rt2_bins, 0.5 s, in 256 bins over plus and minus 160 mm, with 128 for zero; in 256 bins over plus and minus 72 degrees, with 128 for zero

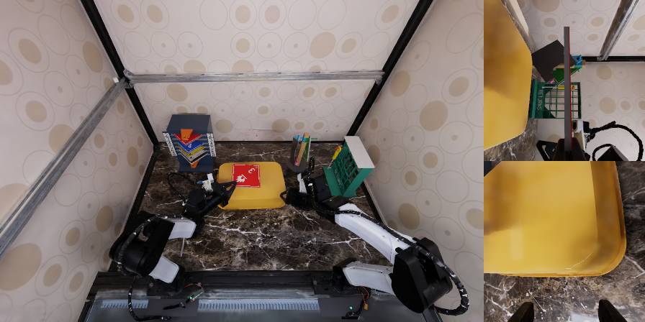R 299 -139 124, 53 44 -73, -6 -84 -55, 49. L 334 89 176, 68 -73 -3, 2 -3 100, 5. Camera -123 54 879, 64 0 -77, -1 -100 -1

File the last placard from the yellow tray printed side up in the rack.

0 99 133 127 179 136 115 108 113 97 140 126 126 124 255
